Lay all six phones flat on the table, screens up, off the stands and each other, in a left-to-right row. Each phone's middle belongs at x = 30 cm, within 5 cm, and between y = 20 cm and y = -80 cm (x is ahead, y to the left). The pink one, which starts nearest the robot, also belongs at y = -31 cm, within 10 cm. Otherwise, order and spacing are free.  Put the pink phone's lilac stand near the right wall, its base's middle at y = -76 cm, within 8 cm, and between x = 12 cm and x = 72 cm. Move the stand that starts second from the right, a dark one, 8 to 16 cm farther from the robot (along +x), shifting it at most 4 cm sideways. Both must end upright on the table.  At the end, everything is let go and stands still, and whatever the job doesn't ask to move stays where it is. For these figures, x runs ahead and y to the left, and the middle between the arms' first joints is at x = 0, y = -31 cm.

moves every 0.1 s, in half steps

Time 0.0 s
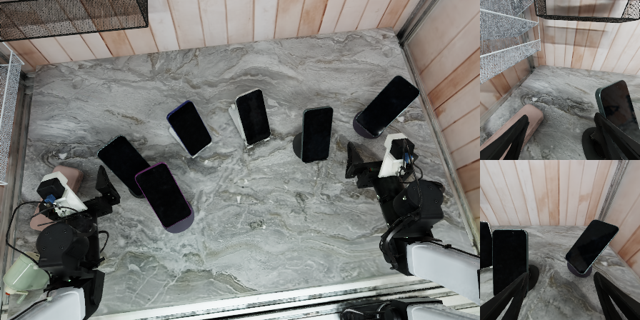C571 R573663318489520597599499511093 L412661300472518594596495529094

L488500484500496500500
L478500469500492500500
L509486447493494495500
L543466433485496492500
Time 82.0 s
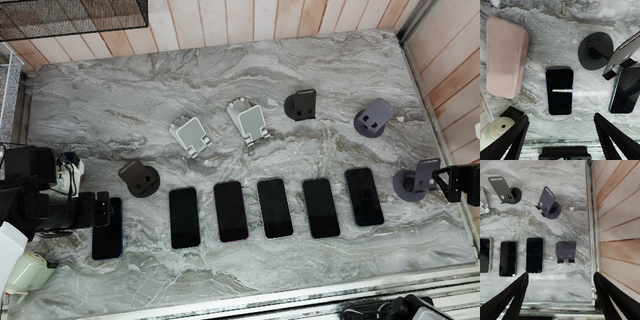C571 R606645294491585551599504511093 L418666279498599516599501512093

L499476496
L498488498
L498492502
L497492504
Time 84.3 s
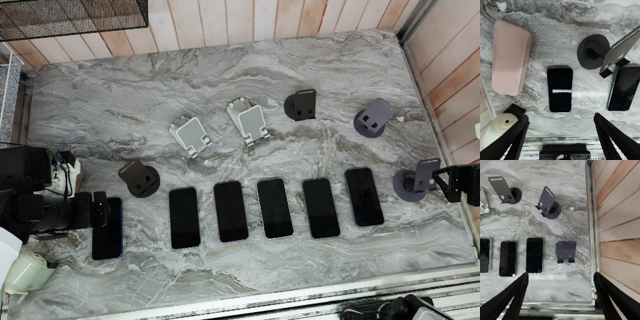C571 R606645294491585551599504511093 L418664279497598518599501512093

done
